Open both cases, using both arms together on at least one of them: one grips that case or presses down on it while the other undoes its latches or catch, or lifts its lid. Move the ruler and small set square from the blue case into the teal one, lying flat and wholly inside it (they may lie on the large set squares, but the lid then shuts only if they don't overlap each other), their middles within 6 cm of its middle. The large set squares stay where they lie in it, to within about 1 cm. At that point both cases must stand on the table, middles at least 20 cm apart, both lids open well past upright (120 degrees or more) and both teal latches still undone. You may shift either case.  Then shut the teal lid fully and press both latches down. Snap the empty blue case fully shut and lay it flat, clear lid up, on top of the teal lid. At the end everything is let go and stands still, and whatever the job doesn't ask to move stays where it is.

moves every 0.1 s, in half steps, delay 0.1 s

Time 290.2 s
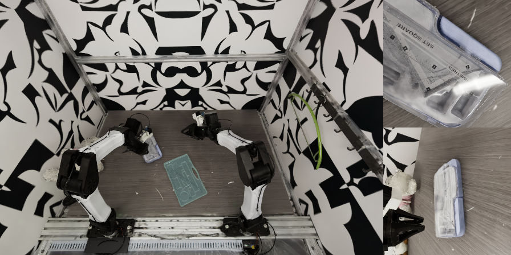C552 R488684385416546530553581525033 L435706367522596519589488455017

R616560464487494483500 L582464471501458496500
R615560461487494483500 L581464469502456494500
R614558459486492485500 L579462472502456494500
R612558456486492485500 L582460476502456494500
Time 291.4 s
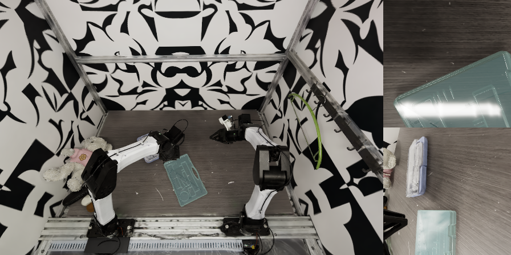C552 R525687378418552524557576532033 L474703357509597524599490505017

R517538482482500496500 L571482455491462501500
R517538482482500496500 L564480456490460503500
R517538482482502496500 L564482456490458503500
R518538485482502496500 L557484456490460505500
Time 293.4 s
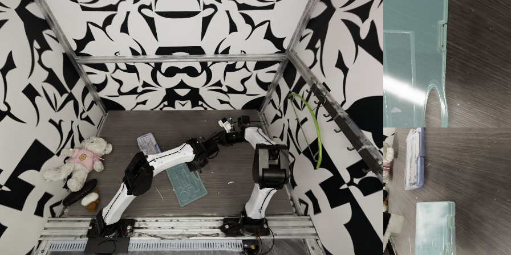C552 R525690375418554519557577529033 L504711347498598519589493546017

R509512499495504496500 L492484487
R511512499495504496500 L492484487
R511512499495504496500 L492484487
R509512499495504496500 L492484487
R509512499495504496500 L492484487
R509512499495504496500 L492484487
R511512499495504496500 L492484487
R511512499495504496500 L492484487
R509512499495502496500 L492484487
R507512498495502496500 L492484487
R507512498495502496500 L494484487
R508512501 L494484492
R508510501 L495484496
R508510501 L498484499
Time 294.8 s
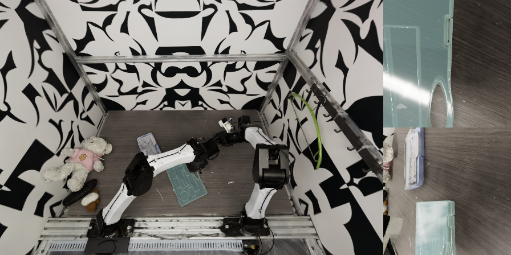C552 R525690375418554519557577528033 L503711346497598518589495545017

R508510503 L498484499
R508512503 L498484499
R508512503 L500484500
R508512501 L500484500
R508512501 L500484500
R508512503 L500484500
R508512501 L503496499
R508512501 L505508498501502496500
R508512503 L505516498
R508512503 L505514498
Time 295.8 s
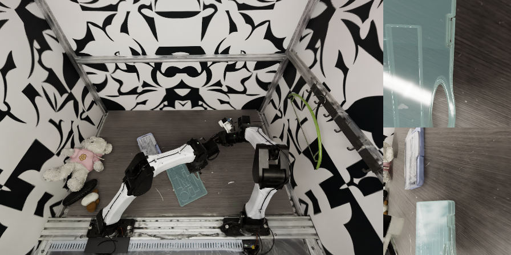C552 R525690375418554519557577528033 L503712345496598517589496545017

R508512503 L508510501502504494500
R508512501 L510508501502504494500
R508512501 L511512499502504494500
R506510502 L511512499501504496500
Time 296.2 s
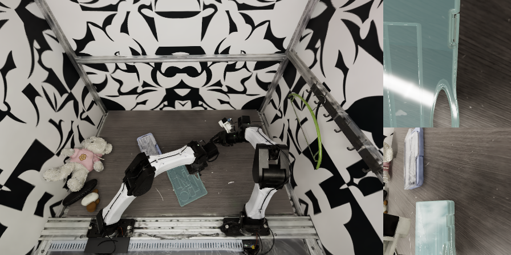C552 R526690375418554519557577528033 L503715345496598517589496545017

R506510502 L511514498501504496500
R504508501 L509514499
R504508501 L507514498
R504508501 L504510499
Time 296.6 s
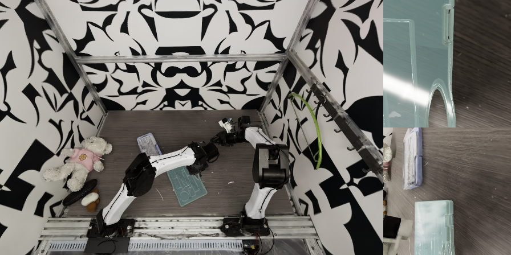C552 R526690375418554519558577527033 L503716345497598518590494544017

R504508501 L504508499
R504508499 L503508499
R504508501 L503508499
R504506501 L503508499
R504508499 L503508499
R504508501 L503508499
R504508499 L503508499
R504506501 L501506498
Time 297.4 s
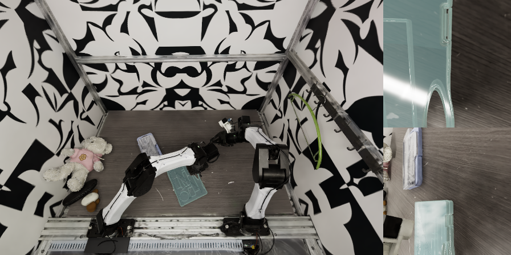C552 R526690375418554519558577527033 L504716345498598518590494544017

R504506501 L501506498
R504508499
R504508499
R504508499
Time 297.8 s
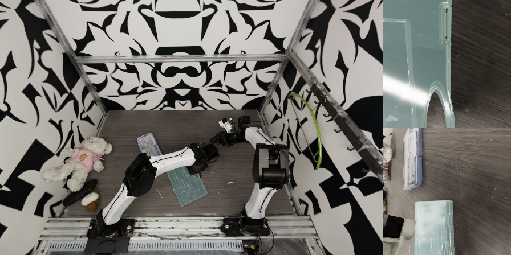C552 R526690375418554519558577527033 L504717345498598518590494543017

R504508499
R504508499
R504508499
R504506501
R502504501
hold
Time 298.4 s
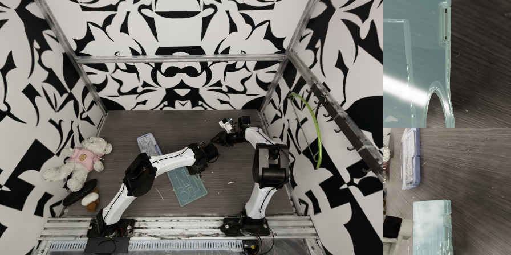C552 R526691375419555519558577526033 L504717345498598518590494543017

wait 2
L500506500
L499512502
L499518504
L499514504
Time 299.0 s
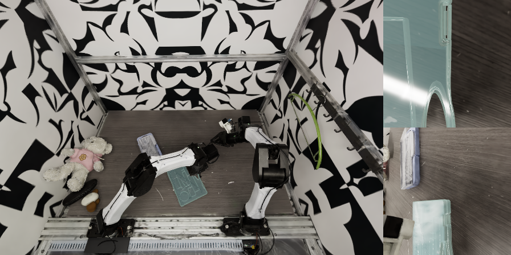C552 R526691375419555519559577526033 L504718345498598518590494543017

L501514504
L501516504
L499512502
L498508499
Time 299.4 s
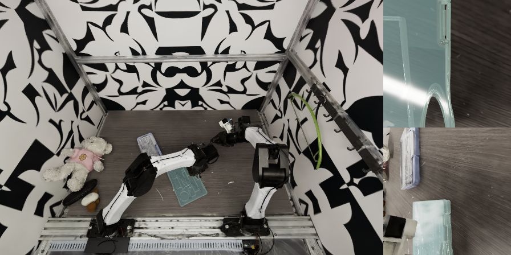C552 R526691375419555519559577526033 L504719345499598518590493543017

L498506499
L500504500
L500504500
L500506500
L500504500
L500504500
L500504500
L500504500
L500504500
L500504500
L500504500
L500504500
L500504500
L500504500
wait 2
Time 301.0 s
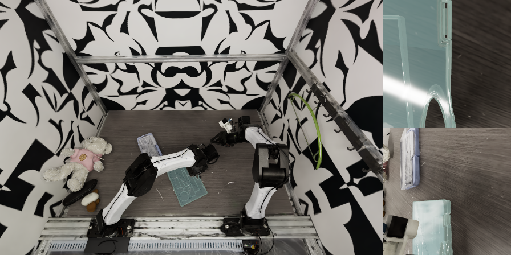C552 R526691375419555519559577526033 L504720345499598518590494543017

hold
hold
hold
hold
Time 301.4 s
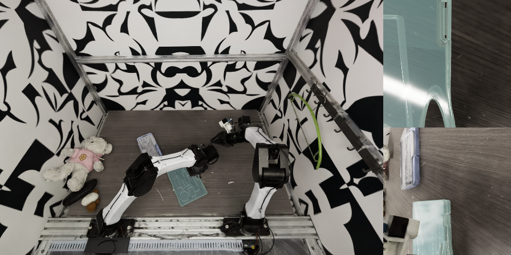C552 R526691375419555519559577526033 L504720345499598518590494543017

hold
L500500500500500500483
L500500500500500500483
L498500499500500500494
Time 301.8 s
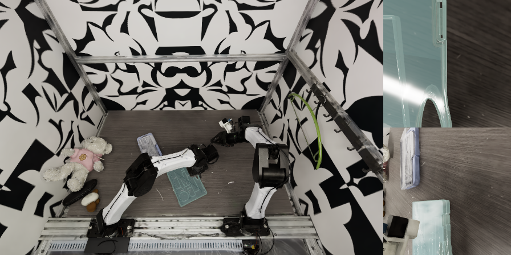C552 R526691375419555519559577526033 L504720345499598518590494543007

L498500499500500500493
L498500499500500500493
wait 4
R482510492490488503500 L499476504503498491493
R465520486482478504500 L497452508508496482493
R448530478473468505500 L495444509511496474493
R436532463466462507500 L496434511515496469493
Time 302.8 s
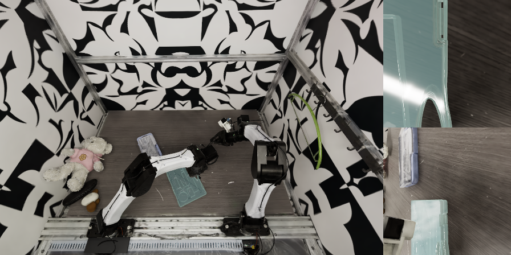C552 R525693377419556513558577526033 L503719344500598518590492543007

R432528453463460508500 L506442508516500467493
R435522450463460510500 L509454503516500467493
R435522448460460512500 L511458506514500471493
R436520446459460514500 L514460509512500472493
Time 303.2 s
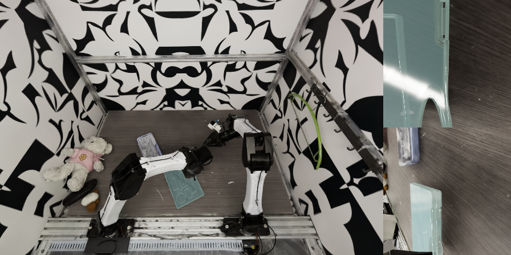C552 R516700375418556489552581526033 L500715342509597522589482542007

R439522445463470517500 L514468513510500478493
R447516444466478518500 L516472514508500482493
R456508449473486518500 L519476513507500486493
R465500467480492516500 L516478514505500485493
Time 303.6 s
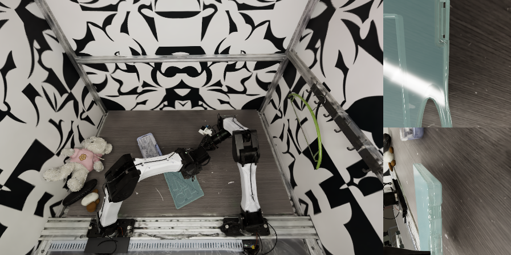C552 R508706370419549468544587522033 L500713341513596525588477542007

R471498475484498516500 L516478514505500485493
R474500478485500514500 L516478514505500485493
R474502478485500514500 L519478513505500485493
R474506476485500514500 L518478515505500485494
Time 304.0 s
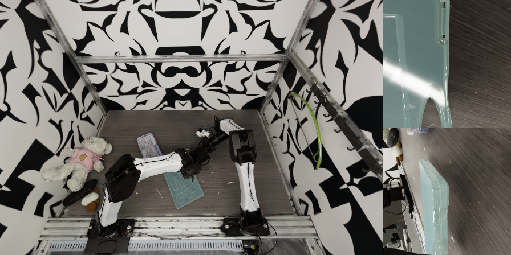C552 R504708368417544464539590521033 L500713341513596525588477542007

R476508477485500512500 L516478514506500487493
R476508477485502512500 L516478514506500487493
R478508478483502511500 L516478514506500487494
R482508479485502507500 L519478513505500487493
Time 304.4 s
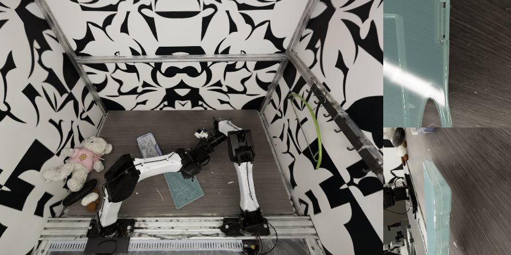C552 R502709367416540463535592519033 L500713341514596525588477542007

R486506480487502506500 L519478513505500487493
R489502483490502505500 L519478513505500487494
R491500484490502505500 L516478514505500487493
R490496486490500505500 L516478514506500487493
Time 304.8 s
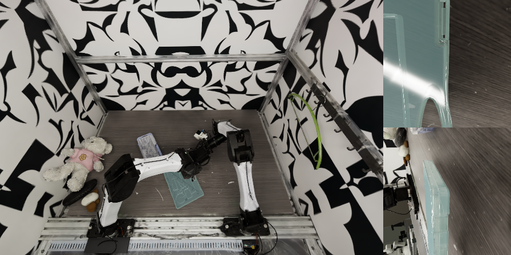C552 R501710367415538463533592518033 L500713341514596525588477541007

R491496484488500504500 L516480514506500487493
R491496484488500504500 L516480514506500489493
R491496484488502504500 L516480514506500489493
R490496486488502504500 L516480514506500489493
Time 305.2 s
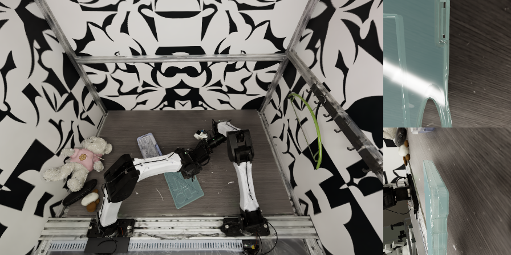C552 R501710367415538463533593519033 L500713341514596525588476541007

R490496486488502504500 L516480514504500489494
R491496484489502502500 L516480514504500489493
R491496484489502502500 L516482514504500489493
R491496484489502502500 L514480513506500489493
R491496484489502502500 L514480513506500489494
R491496484487502502500 L514480513506500489494
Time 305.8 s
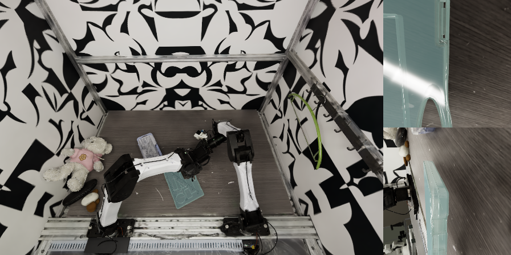C552 R501710367415537463533593519033 L500713341515596525588476541007

R492494487489500502500 L514482513506500489493
R493492489490502503500 L514480513506500489494
R494492492491502501500 L513482513505500491493
R494494492491502501500 L509486510503500492493
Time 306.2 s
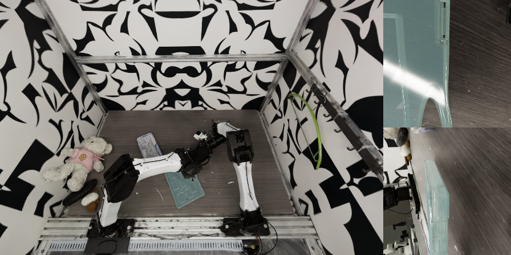C552 R501710366415537463532593517033 L501712342517595526587474541007

R495494490491500501500 L508486509502500494493
R494494492491500501500 L508486509502500494493
R494494492491500501500 L508486509502500494493
R494494492491500501500 L508486509504500495493
R494494492493500502500 L508486509504498495493
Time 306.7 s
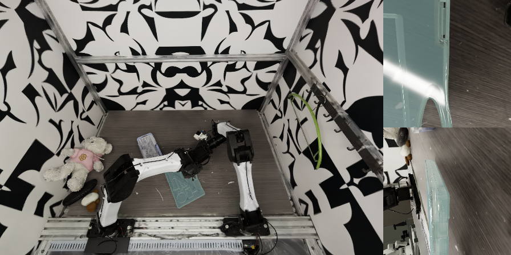C552 R501710366415536463532593517033 L501712342517595526587474541007

R494494492493500502500 L508486509504498495493
R494494492493500502500 L508488509502500494493
R494494492493500502500 L508486509502500494493
R494494492493500502500 L508486509502500494493
R494494492493500502500 L508486509502500494493
R494496494493500502500 L508486509504500495493
R496498494 L508486509504498495493
L508486509504500495493
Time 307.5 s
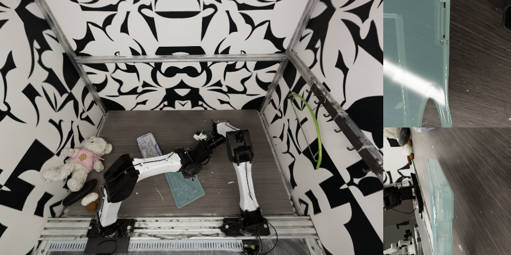C552 R500710365415535461532594515033 L501712342517595526587474541007

L508486509502500494493
L508488509502500494493
L508486509502500494493
L508486509502500494493
L508486509504498495493
L508486509504500495493
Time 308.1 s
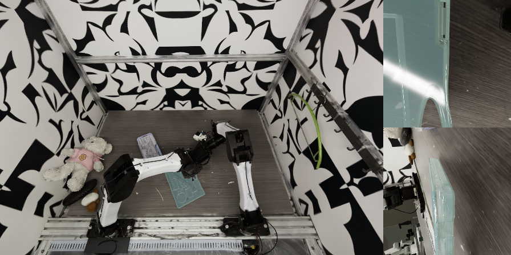C552 R500710365414534461532594514033 L501712342517595526587474541007

L508486509504500495493
L508486509502500494493
L508488509502500494493
L508486509502500494493
L508486509504500495493
L508486509504498495493
L508486509502500494493
L508486509502500494493
L508486509502500494493
L508486509504500495493
L508488509504500495493
L508486509504498495493
L508486509502500494493
L508486509502500494493
L508488509502500494493
L508486509502500494494
L508486509504500495493
L508486509504498495493
L508486509504498495493
L508486509502500494493
R486492493502502507500 L508488509502500494493
R469486485501504515500 L508486509502500494493
R460490480502504513500 L508486509504500495493
R456490481503504510500 L508486509504498495493
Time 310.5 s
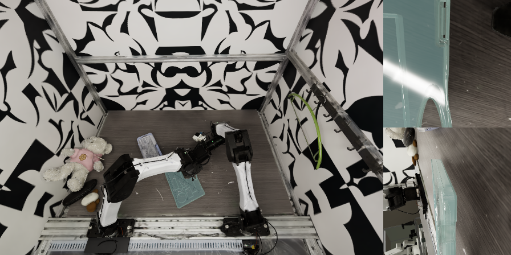C552 R498710363413531461529595512033 L501712342517595526587473541007

R466482495508504507500 L508486509504500495493
R477472505511504506500 L508488509502500494493
R488470511511504504495 L508488509502500494493
R493474508508504503495 L508486509502500494493
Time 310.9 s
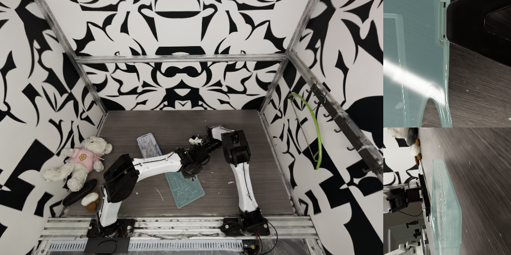C552 R493712360412529461526596511032 L501712342517595526587473541007

R497478503506502502491 L508486509504500495493
R497478501506502502491 L508486509504498495493
R500480500510500491491 L508486509504498495493
R503482499515500480491 L508486509502500494493
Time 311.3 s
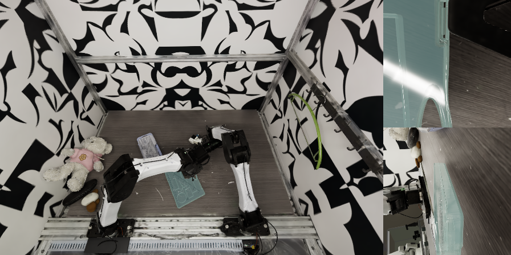C552 R493712361412529462527596511020 L501712342517595526587473541007

R502480501521500469491 L508488509502500494493
R502480505526500460493 L508488509502500494493
R503486510529502453495 L508486509504500495493
R507494511528504448495 L508486509504500495493
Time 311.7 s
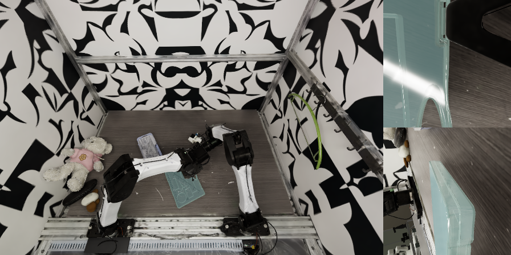C552 R492709360417541464538591517007 L501712342517595526587473541007

R509498511528506444495 L508488509504498495493
R512498515530506445500 L508488509502500494493
R512490519532506445500 L508486509502500494493
R512482521531508447500 L508486509502500494493
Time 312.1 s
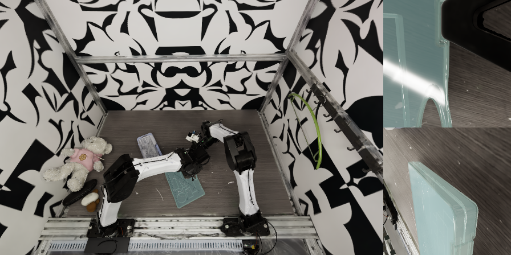C552 R492709360432566469560575528000 L501712342517595526587473541007

R511480523528508457506 L508488509504500495493
R510478527526508467500 L508488509504498495493
R513478524520508477533 L508486509504500495493
R512480521518508485533 L508488509502500494493
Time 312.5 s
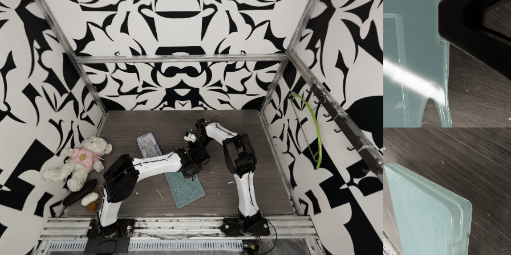C552 R492709360443578474571563532007 L501712342517595526587473541007

R510476520515506493519 L508486509502500494493
R506474519515506494500 L508488509502500494493
R502472518514504496500 L508486509504500495493
R502472518513504498500 L506488508504498495493
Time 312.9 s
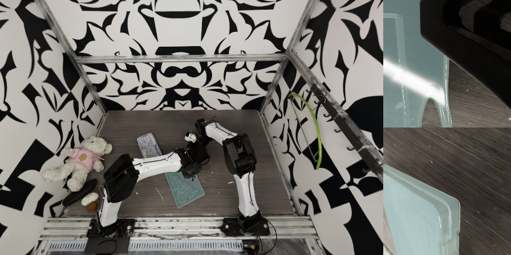C552 R493710360446580475574559532033 L501712342517595526587473541007

R502480518506504513500 L508488509504500495493
R505492516497504527500 L508488509502500494493
R504498512488504540500 L508488509502500494493
R508510507482504547500 L508488509502500494493
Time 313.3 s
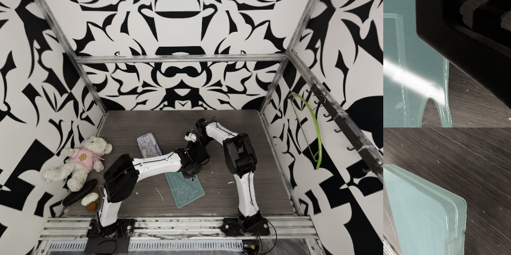C552 R493708361441577474570564531033 L501712342517595526587473541007

R504516506481504549500 L508488509504500495493
R496510505482502551500 L508486509504500495493
R490500505486500552500 L508488509504498495493
R490494505489500551500 L508488509504500495493
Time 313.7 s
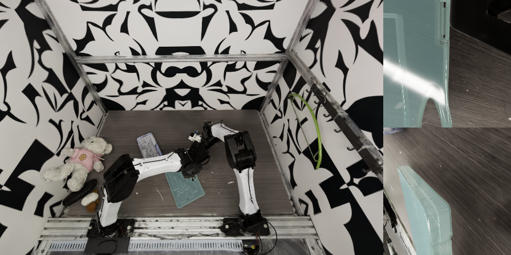C552 R494712362424556466553583519033 L501712342517595526587473541007

R492486506489500549500 L508488509502500494493
R495480509492502548500 L506488508
R494480504496500535495 L506488508
R493482496501500522495 L506488508
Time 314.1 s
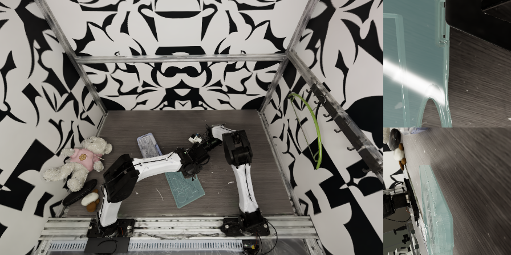C552 R493713362415538463536592513032 L501712342517595526587473541007

R495484496502500511491 L506488508
R498486499504502508491 L506488506
R501484496509500492491 L504490506
R503480492516498478491 L505490504
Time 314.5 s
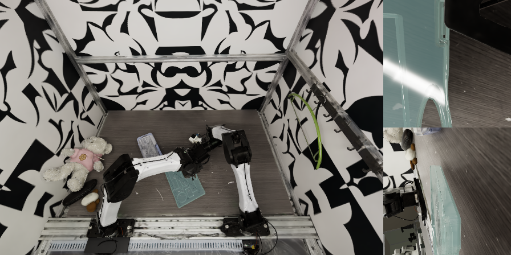C552 R493712362413533463531594512019 L502712343518595526587472541007

R504476493522500465491 L505490504
R504474499528500455493 L505492504
R503478499528500448495 L503494503
R500482500527500446495
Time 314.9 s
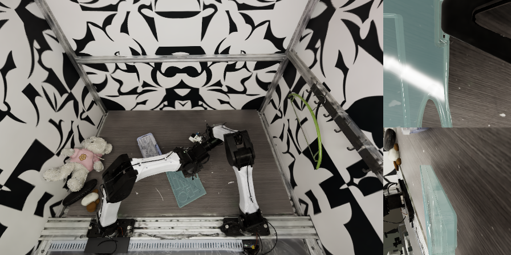C552 R494711362419548466544588520016 L502710343520594526586470541007

R497476508528502448506 L499502504
R495468513531504454500
R496468511528506455500
R499466508526506456500
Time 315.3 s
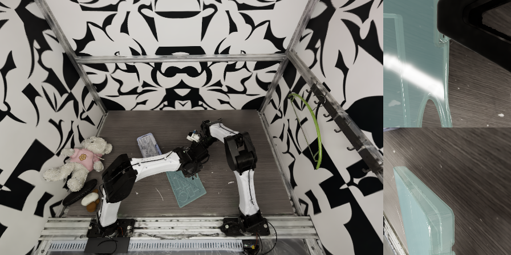C552 R494710362435570472564571530016 L502710343520594526586470542007

R497468508519506469500
R498468506514506484500
R506482502500506500514
R511498499490508511509
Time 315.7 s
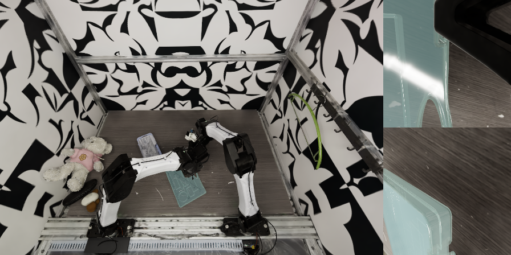C552 R493710362446581477573559534018 L502710343520594526586470542007

R512492502487508521500
R511492506486506527500
R509490505487504531500 L496504499
R506490502489502532500 L494506498
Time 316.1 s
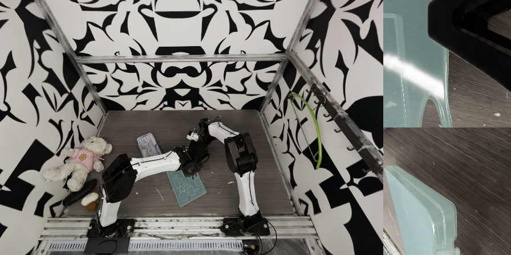C552 R495709362439574473569567528026 L503710343521594527586469540007

R500480506490500537500 L494506498
R501470511489500543500 L494506498
R502470513489500545500 L494506498
R504468512491500545500 L494506498
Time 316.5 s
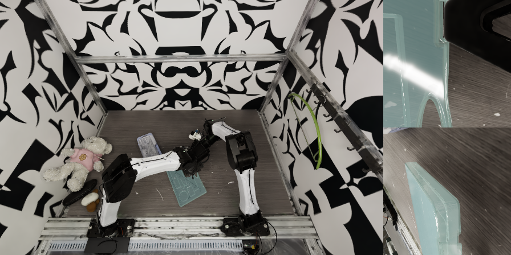C552 R495707362427561468557580521026 L503710343521594527586469540007

R515468512493500540500 L494506498
R526470511492500535500 L492506497
R541488491491500531508 L492506499
R552506465491498526508 L492506499
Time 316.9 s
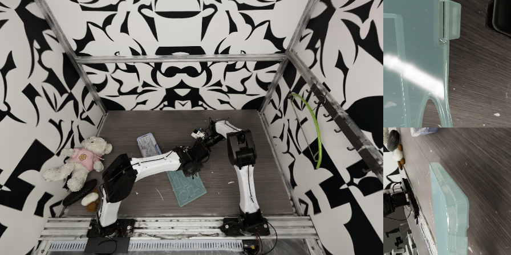C552 R499704365417543465539590516029 L503710344521594527586469540007

R549516449490498522505 L492506499
R545516431493496514500 L494506498
R540512421496498511500 L494506498
R539504416500498506500 L494506498
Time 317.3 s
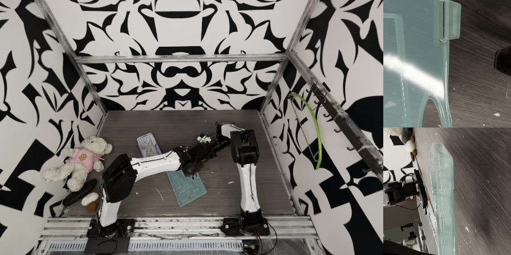C552 R506708357414534462532594510033 L503710344521594527586469540007

R538490420508498507500 L492506497
R541480430517500506500 L492506497
R541486431518500504500 L492506499
R542494428516498503500 L492506499
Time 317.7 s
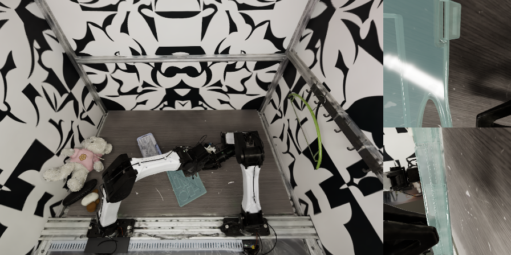C552 R512708342412528462529596505033 L503710344521594527586469540007

R539502431515496501500 L492506497
R537504436515494499500 L494506498
R532502445513494498500 L494506498
R524500462513494498500 L492506499
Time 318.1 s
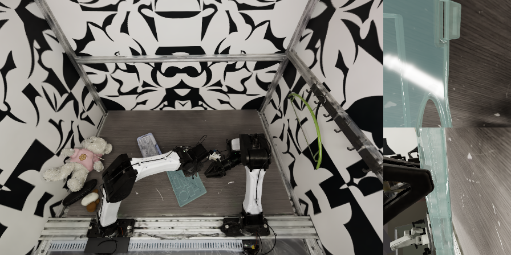C552 R516709333411527463527596505033 L503710344521594527586469540007

R511502468513494498500 L494506498
R502506471511494498500 L494506498
R498506470510496497500 L494506498
R496506473510496497500 L492506499
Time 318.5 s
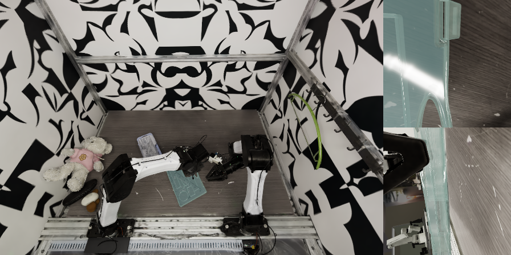C552 R517710329411527463526596507033 L503710344521594527586469540007

R493504477508496496500 L492506499
R493502478506498496500 L492506497
R492502480 L494506498
R493500483 L494506498
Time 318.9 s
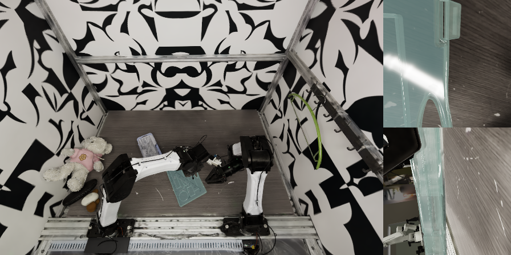C552 R516711326412528462527596510033 L503710344521594527586469540007

R496498488 L494506500
R496496492 L492506499
R498494493 L494506498
R500494494 L494506498
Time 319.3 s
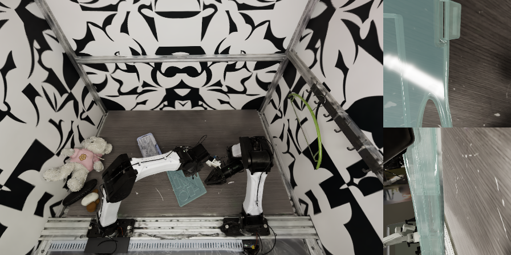C552 R516712325412529462527596510033 L503710344521594527586469540007

R501492492 L494506498
R501492492 L492506499
R501492492 L492506499
R501492492 L494506498
R500492494 L494506498
R499494496 L494506498
